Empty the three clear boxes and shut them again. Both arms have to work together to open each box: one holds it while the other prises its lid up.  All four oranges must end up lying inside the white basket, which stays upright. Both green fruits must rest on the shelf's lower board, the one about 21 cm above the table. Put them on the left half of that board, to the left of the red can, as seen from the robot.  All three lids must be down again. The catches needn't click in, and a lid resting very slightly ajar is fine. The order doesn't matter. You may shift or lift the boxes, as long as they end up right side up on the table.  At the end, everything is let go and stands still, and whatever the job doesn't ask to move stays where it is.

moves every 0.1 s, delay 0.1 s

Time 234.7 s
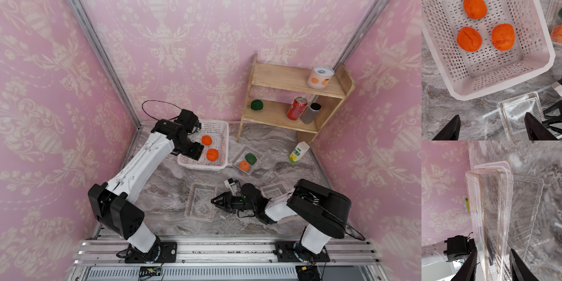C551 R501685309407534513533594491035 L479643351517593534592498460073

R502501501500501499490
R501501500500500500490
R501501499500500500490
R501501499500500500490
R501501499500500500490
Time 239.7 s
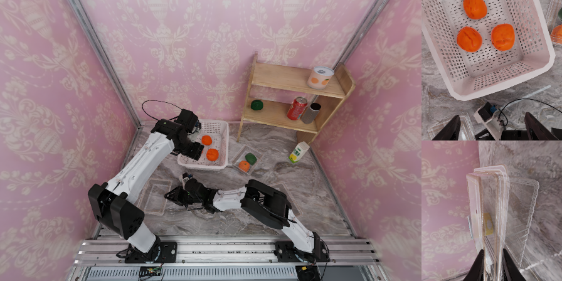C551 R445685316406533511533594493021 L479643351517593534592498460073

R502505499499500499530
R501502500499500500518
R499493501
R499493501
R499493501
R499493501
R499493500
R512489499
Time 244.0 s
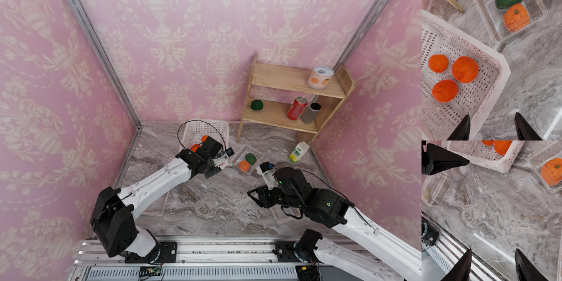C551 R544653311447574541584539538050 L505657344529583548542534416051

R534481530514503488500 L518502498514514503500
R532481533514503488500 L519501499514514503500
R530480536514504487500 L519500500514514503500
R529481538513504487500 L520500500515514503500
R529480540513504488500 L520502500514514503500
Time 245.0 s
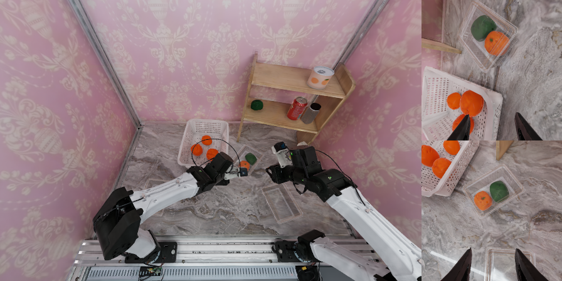C551 R566651334476578558596508528050 L519662339541571558508560421051

R503478511510499498500 L527518504518516506500
R501478509509499500500 L528517505519516506500
R501479508508500500500 L530518507521517506500
R500479507507500501500 L531518508521517505500
R500482506507500501500 L522511507516512503500
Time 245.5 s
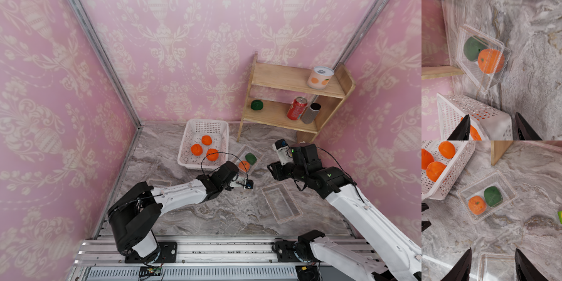C551 R567648337478576562596504529050 L530671339548562562484575436051

R501488504505500501500 L520509508515510502500
R501494501 L518506509514509501500
R501498500 L518510508513509502500
L514514505510508502500
L511512504508507502500
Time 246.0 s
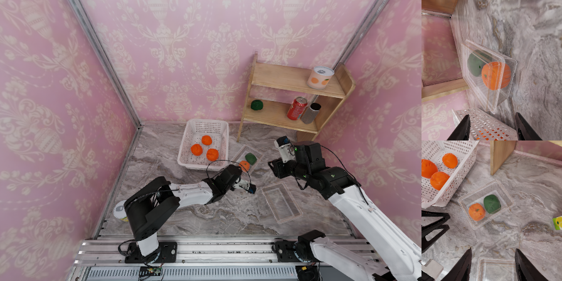C551 R567645338478573565595503530050 L535675342553555565476583449051

L510509503507506501500
L509509503506505501500
L508510502505504500500
L508511502504504500500
L508510502504504500500
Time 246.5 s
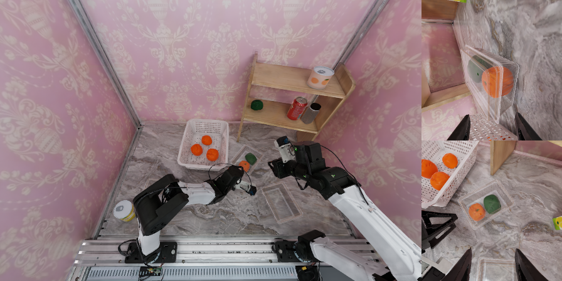C551 R567645338478572565595503530050 L538678344555551566471586458051

L506508501503504500500
L504505500502503500500
L504503499
L503504498
L503504498
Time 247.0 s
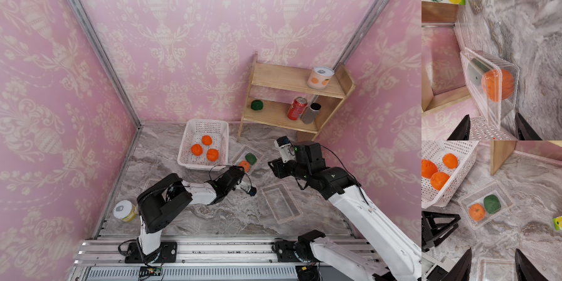C551 R567645338478572565595503530050 L539679344556550567469587461051

L502504499
L502505498
L501505498
L500504498
L499503499
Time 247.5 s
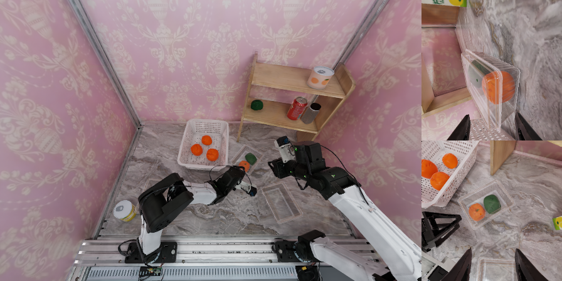C551 R567645338478572565595503530050 L540679344557549566470587462051

L499502499
hold
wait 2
L505504505
L510507510499498500500
L512506511
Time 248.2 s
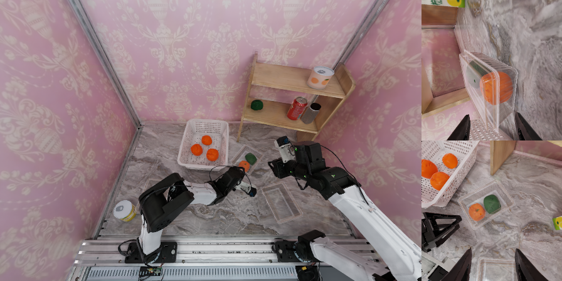C551 R567645338478572565595503530050 L540682344557550565469586461051

L513500513
L511495513501498498500
L510495513501498498500
L508496510
L506497509
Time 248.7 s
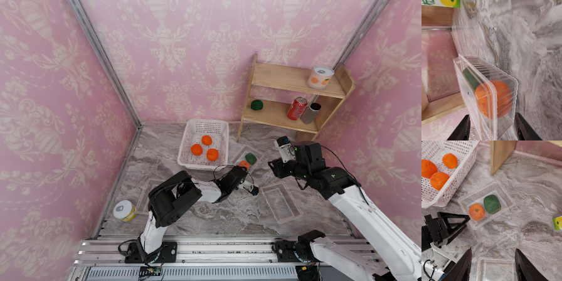C551 R567645338478572565595503530050 L544684347557550565469586461051

L507497509
L508497510
L508497511
L506496510
L504494508
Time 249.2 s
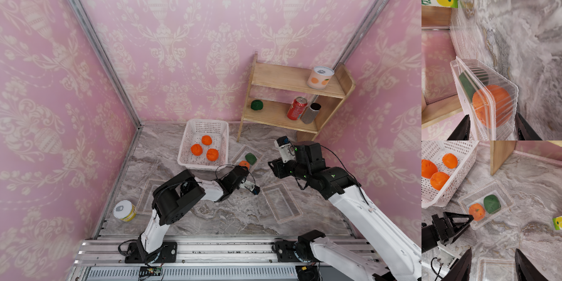C551 R567645338478572565595503530050 L546686349556551565468586460051

L503493507
L503492507501499498495
L503492507501499498495
L503492507501499498490
L502494506500499499490
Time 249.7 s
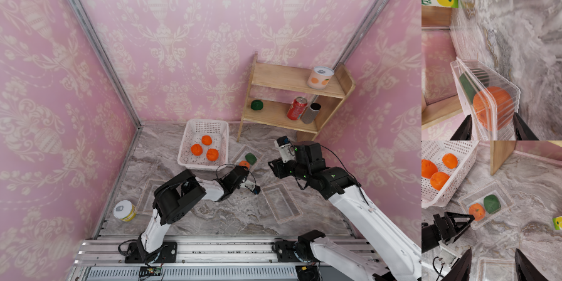C551 R567645338478572565595503530050 L547686349557550565469587461045

L500497504500499499490
L499501501499499500490
L499502500499500501490
L499502499499500500490
L499501500499500500490
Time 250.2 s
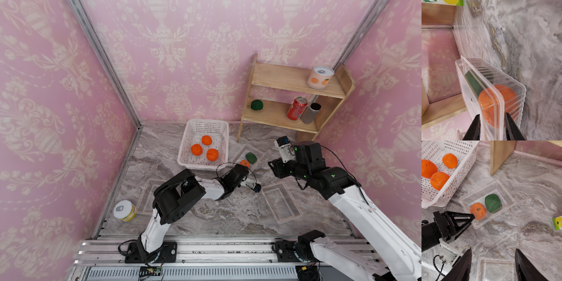C551 R567645338478572565595503530050 L547684351557549566470587461026

L499501500500500500490
L499502499500500501490
L499502499500500501495
L499502499500500500495
L499502499500500500495
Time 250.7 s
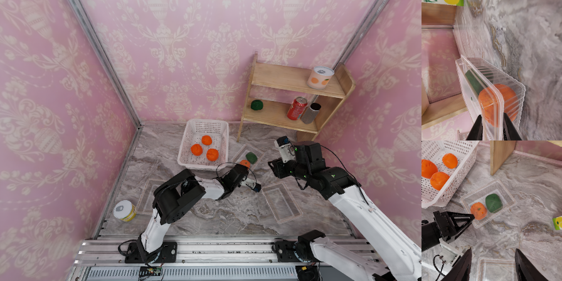C551 R567645338478572565595503530050 L547684351557549566470587461023

L499502499500500501505
L499502499
L499502499
L499502499
L499502499
L499502499
L499502499
L499502499
hold
L499502499
L499502499
hold
L499502485
L498502470499501500500
L494501459499502500500
L492501450498503501500
L494501462497502502500
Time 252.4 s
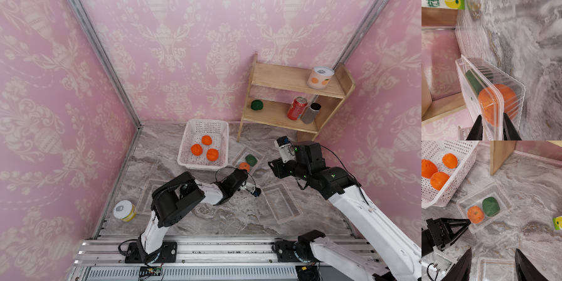C551 R567645338478572565595503530050 L545684342558547567471588463023

L490501465497501501500
L485500465
L485500470
L485500467
L483500465498501501500
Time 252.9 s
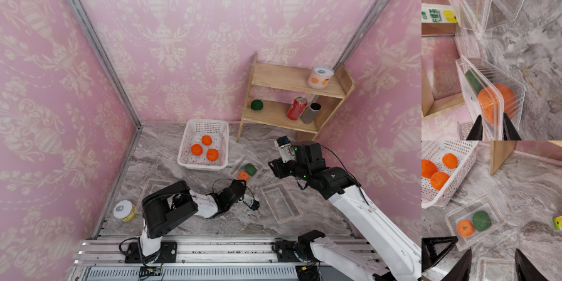C551 R567645338478572565596503530050 L541684330559548566470588463023

L484500471
L482500469
L479500469
L481499474
L478499472499498501500
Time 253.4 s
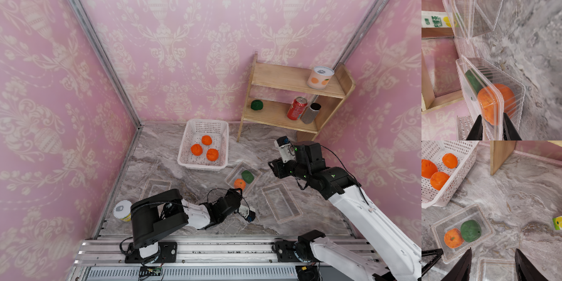C551 R567645338478572565596503529050 L535684319559548565469588463023

L475499472499497501500
L478499476
L476499476499497500500
L474499475499496500500
L477499479499497500500
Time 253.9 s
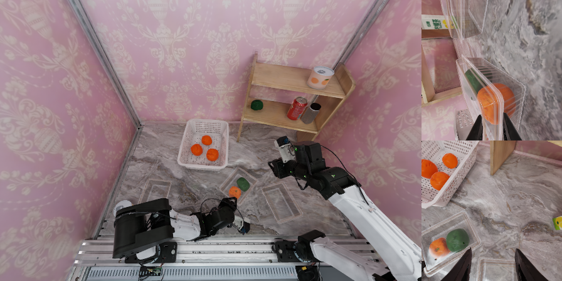C551 R567645338478573565596503529050 L526684308559548565470588463023

L475498476499497501500
L473498475499496500500
L477498480499496500500
L475498481499493500500
L474498482499489500500
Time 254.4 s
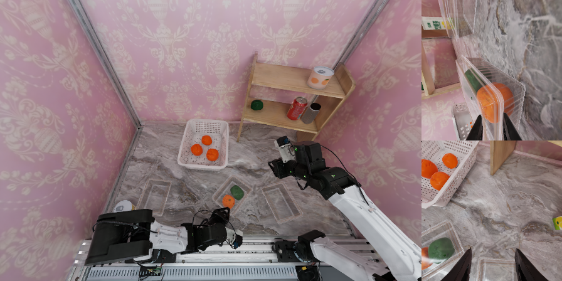C551 R567645338478573565596503529050 L518684298558549565470587462023

L470498482500485500500
L470498485500483500500
L471498493500481500500
L473498496500481500500
L475498496500483500500
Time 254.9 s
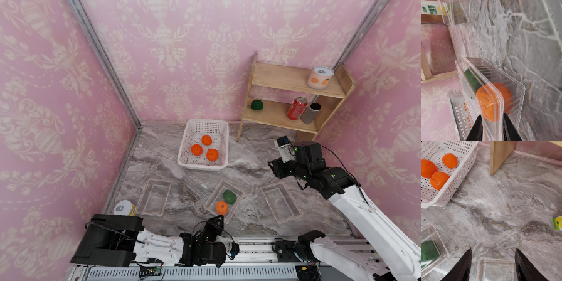C551 R567645338478573565596503529050 L511684291548549573475587458023

L475498496500484500500
L477497498500484500500
L479497500501484500500
L481497501501484500500
L482497501501484499500
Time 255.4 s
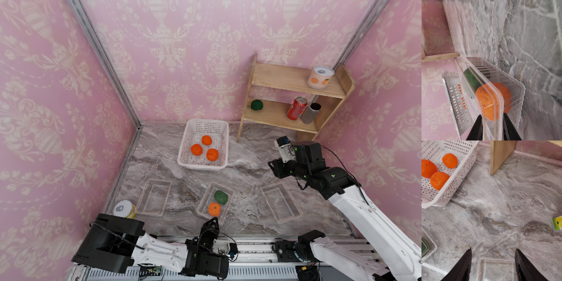C551 R567645338478573565596503529050 L505684289536549579482587454023

L485497501500488499500
L485497501500488499500
L485497501500488499500
L489497500500490499500
L488497500500489500500
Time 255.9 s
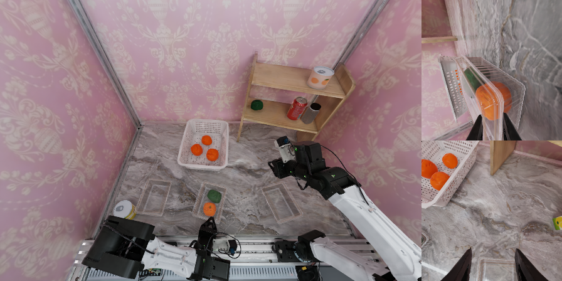C551 R567645338478573565596503529050 L501684289523548585490588453023

L486497501499488500500
L489497500499491500500
L491497500499494500500
L493497499499496500500
L496497499
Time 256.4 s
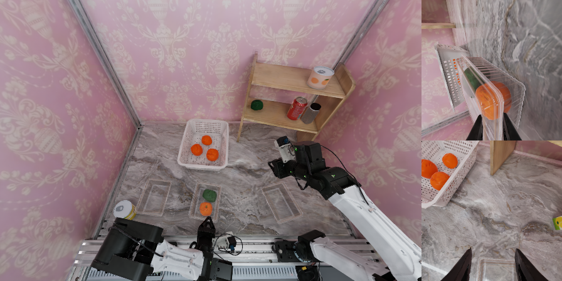C551 R567645338478573565596503529050 L498684290516548586494588452023

L498497499
L499497498
L500497498
L501497499
L501498499
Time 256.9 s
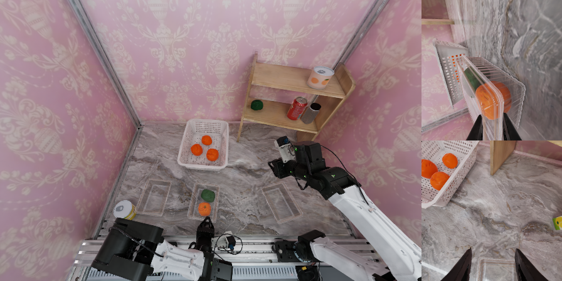C551 R567645338478573565596503529050 L498684290514549586495587452023

L501498500
L501498500
hold
hold
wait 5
L501499500501501499528
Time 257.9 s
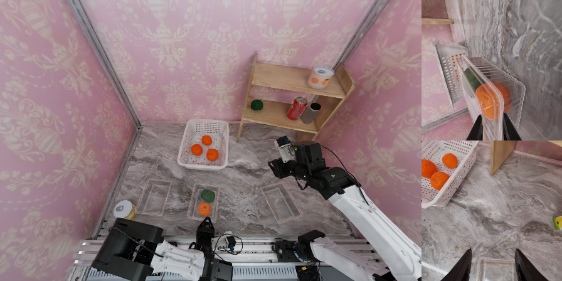C551 R567645338478573565596503529050 L498684290514549586495587451023

L501499500501501499528
L501499500500501499517
hold
hold
hold
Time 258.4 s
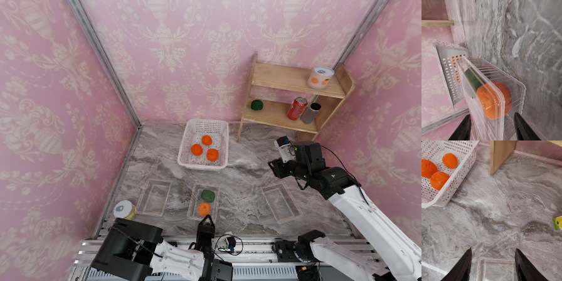C551 R567645338478573565596503529050 L498683289515549586494587451049

R492507495502495499500
R484513491505490499500 L498501501
R475519486508485499527 L497497495
R467517485512480499527 L496494489
R472507492512484500514 L497493489
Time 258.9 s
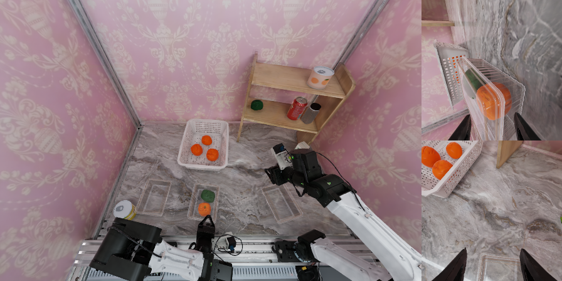C551 R564653334474573563593501537069 L498683289516549586495587451049

R470505493514483500500 L497490485
R467505493515482501500 L495489483
R472505493513484501500 L495491485500497502500
R471506492513484501500 L491493489495497504500
R468505492515482501500 L487494493489497506500
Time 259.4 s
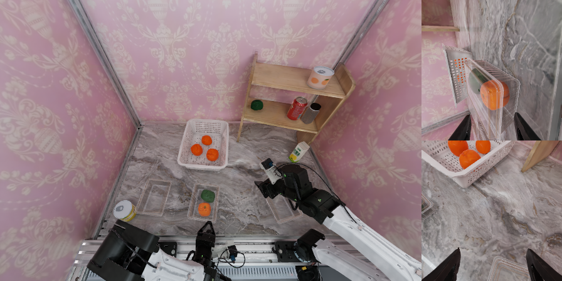C551 R555661327462567564582493556077 L499679282519548585496587451049

R471503492513484501500 L487496494489498506500
R471505491514484501500 L487492495484499505500
R469504490516483501500 L486493497481499507500
R473502491514485501500 L487495498484499507500
R473503490515485501500 L485495501482500507510
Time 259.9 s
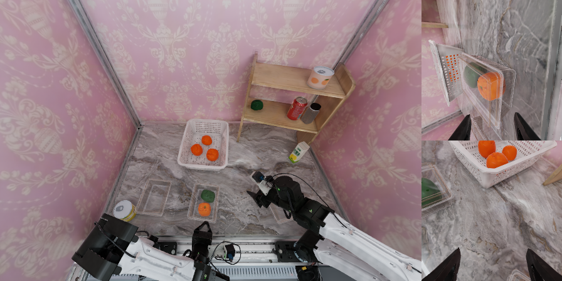C551 R546669321450562561569486571077 L496675281518561577497579439049

R470503490517484501500 L483495503479501509510
R473502491514486501500 L485496503482501507506
R472504490514485500500 L482495505480503507500
R470503490516484501500 L480496506477504507500
R474502491514487501500 L483498506481503507500
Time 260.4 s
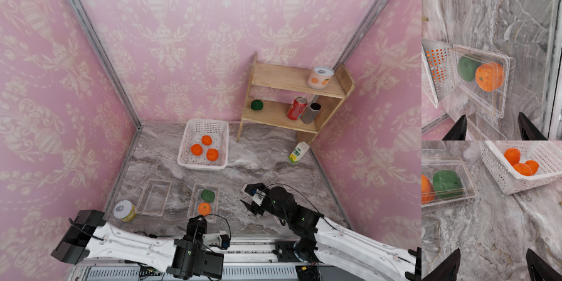C551 R536676314438555556551474582077 L489671286515577562497563422059

R473504489514486501500 L482497506480505505500
R469502489516485501500 L482498506478507505500
R472498491515487502500 L486498505481505503500
R469500491515486502500 L488496504482507501500
R466501492516486502500 L491497503482509500500
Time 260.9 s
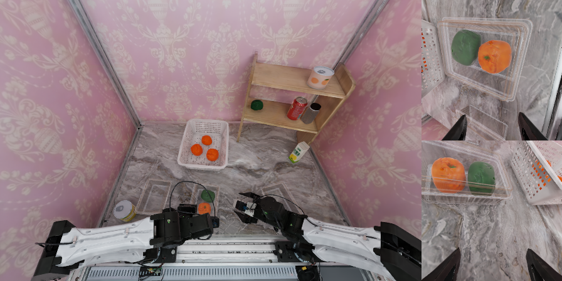C551 R528685308432555549533463587077 L481669293512588546496547412059

R469497494514488503500 L494497503485506499500
R471496496513490503500 L494496504485507496500
R471491499513491505500 L495496505485508495500
R471494499511492504500 L490498511484506493500
R472494500510493504500 L491498512484508492500
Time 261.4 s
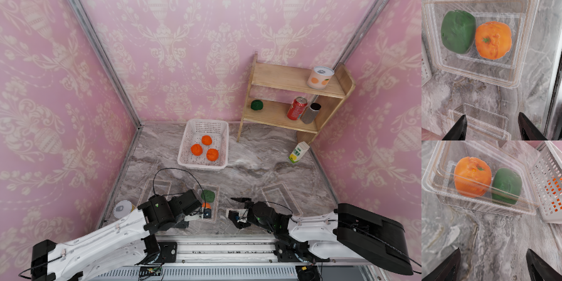C551 R521691304428554544519454587077 L473669299510594534499534406059

R476486503509495506500 L494502512484510489500
R482484503507497506500 L497504514485512488500
R487485503505498505500 L500511516485513485500
R489488502504499504500 L504515519486513482500
R490489502503499504500 L511519520488513478500
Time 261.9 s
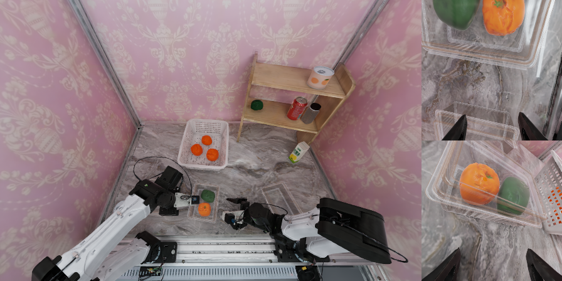C551 R517691304426551544515449585077 L462674307516598513502512401059

R490490501503499504500 L516520518490513477500
R492492501502499503500 L519514512494512480500
R495496500 L521513507496510482500
L520512505496508483500
L518514504495506484500
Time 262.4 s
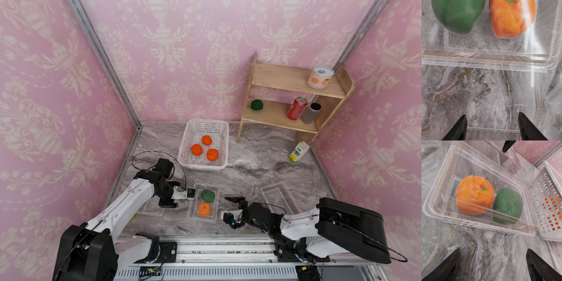C551 R514688305424547544516447583077 L464682312532595502494504400059

L516512504495504486500
L516509502496503487500
L515506501496503488500
L514507500496502488500
L514508499495502488500
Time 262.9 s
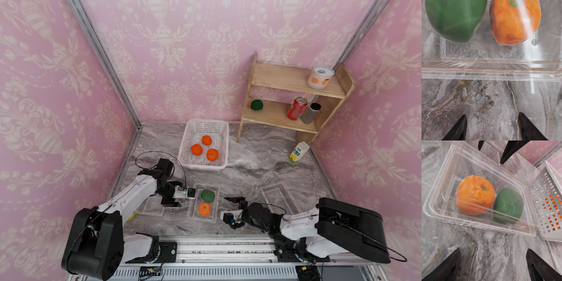C551 R514688305424547544516447584077 L466686314538593497491501400059

L514508499495502488500
L513505499496502489500
L511502499497501490500
L510500498497500492500
L510499497497500492500
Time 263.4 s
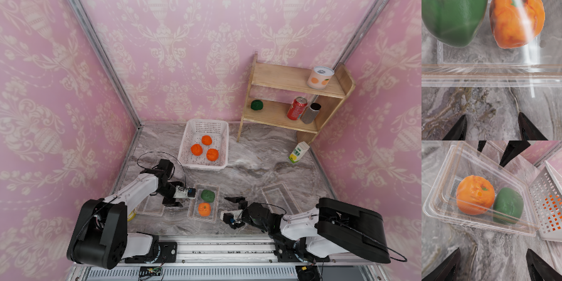C551 R514688305424547544516447584077 L467689315542591495489500401059

L509499497496500493500
L509499496496500493500
L508499497497500494500
L506498498498500495500
L504499499499500496500
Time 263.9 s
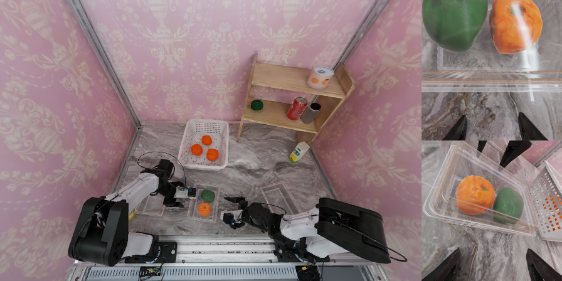C551 R514688305424547544516447584077 L469688314546588493489498401059

L502500499
hold
hold
hold
hold
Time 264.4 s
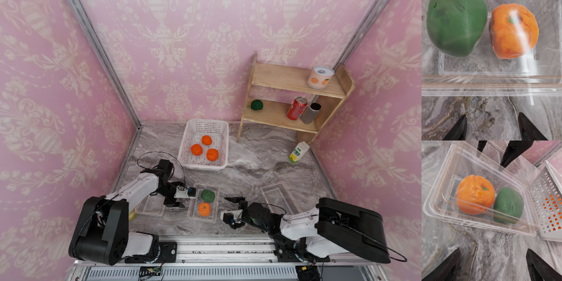C551 R514688305424547544516448584077 L469688314548587492489498401059

R495503500 L508510501
R491506500 L515517501500501501500
R491505500 L516518502
R489503502501502502500 L515515504
R486501503501503504500 L513512506
R488499503501503504500 L509508505
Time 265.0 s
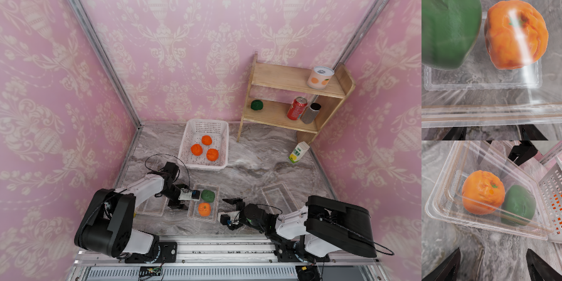C551 R511693304425550544513447584077 L474694313548587490487496401059

R490497503501502504500 L507507504
R494498503500502503500 L505507505
R492498503500502503500 L506508504
R491498503 L506509503
R494498501 L505506503
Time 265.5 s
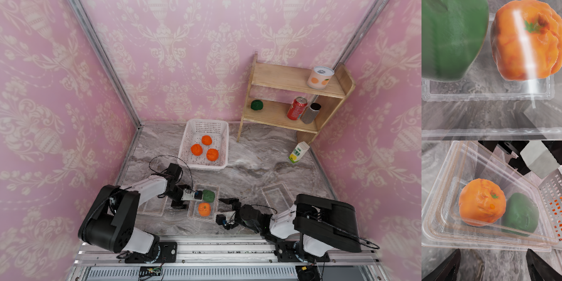C551 R507692305425548545515446583077 L476697314549587492487498401059

R495500502499500501500 L502506501
R494501503498499500500 L500506499
R494501502 L499506498499500503500
R492502502498497499500 L499506498499500503500
R489503501498495499500 L499506498499500503500
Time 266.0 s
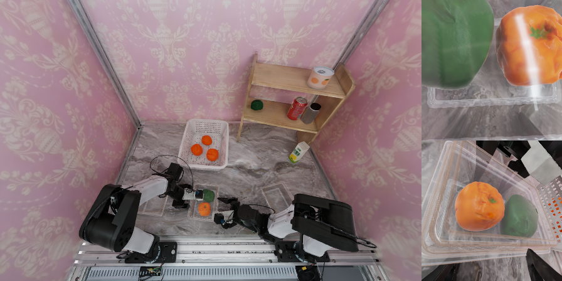C551 R506692306426548547517446582077 L477697315550586493488499401059

R489503500498495499500 L499506498499500503500
R490503497498494500500 L500506497499501503500
R491503495497494500500 L501506495499502503500
R492503495497494500500 L501506495499502503500
R492503494497494500500 L501506495499502503500
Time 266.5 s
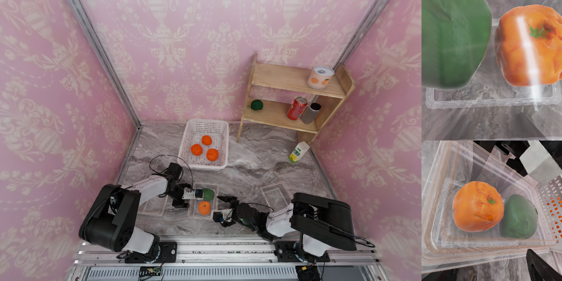C551 R506692308427548548517445582077 L476697315550587494490499401059

R492503494497494500500 L501506495499502503500
R492503494497494500500 L501506495499502503500
R492503494497494500500 L501506495499502503500
R492503494497494500500 L501506495499502503500
R492503494497494500500 L501506495499502503500
R492503494497494500500 L501506495499502503500
R492503494497494500500 L501506495499502503500
R492503494497494500500 L501506495499502503500
R492503494497494500500 L501506495499502503500
R491503494499494499505 L502508496499502503500
R490502495501493499505 L504511496499502503500
R489502496503493498500 L504511496499502503500
R490502496505493497500 L503511495498502503500
R490502496505493498500 L503511494498502503500
R490502496504493498500 L503511495498502503500
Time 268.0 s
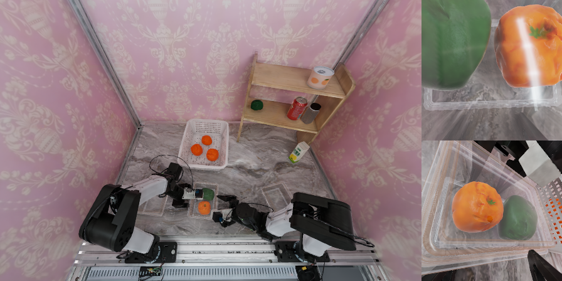C551 R505692308426547548517443581080 L476697316550587494490499401059

R490502496503494498500 L503511494498502503500
R490503495503494498500 L504511494498502503500
R490503495502494498500 L504511494498502503500
R490502495502494498500 L503511494498502503500
R491503495502494498500 L503511494498502503500
R490503495502494498500 L504511494498502503500
R490503495502494498500 L504511494498502503500
R490503495502494498500 L503511494498502503500
R490503495502494498500 L503511494498502503500
R490503495502494498500 L503511494498502503500
R490503495502494498500 L504511494498502503500
R489501496506493497505 L504512494498502503500
R487501497509492495505 L504512494498502503500
R487501497508492496500 L505512494498502503500
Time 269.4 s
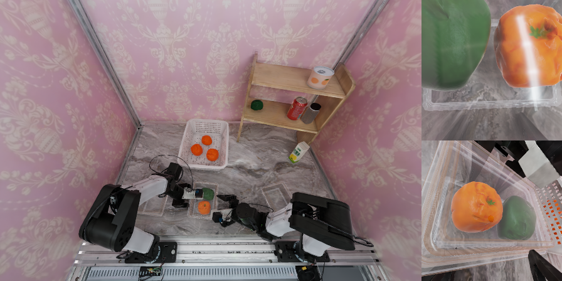C551 R505691309427546550516440578084 L476697316550587494490499400059

R487503496506493496500 L505512494498502503500
R487503496505493497500 L505512494498503503500
R488504495503493497500 L505512494498503502500
R488504495503493497500 L505512494498503502500
R488504494502493497500 L505512493498503502500
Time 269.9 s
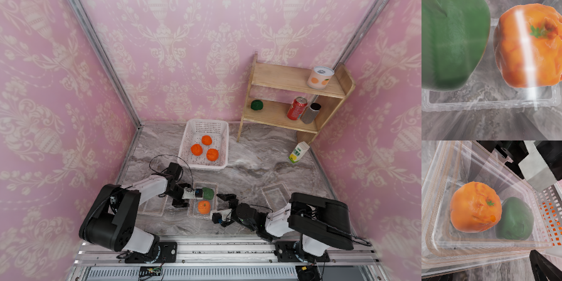C551 R505691309427545551515437576085 L476697316549587494491499400059

R488504494502493497500 L505512493498503502500
R488504494502493497500 L505512493498503502500
R488504494502493497500 L505512493498503502500
R488504494502493497500 L505512493498503502500
R488504494502493497500 L505512493498503502500
R488504494502493497500 L505512493498503502500
R488504494502493497500 L505512493498503502500
R487503495505492496500 L505512493498503502500
R487502497507492495500 L505512494498503502500
R487502497507492496500 L505512493498503502500
R487502496505492496500 L505512493498503502500
R487503494504492497500 L505512493498503502500
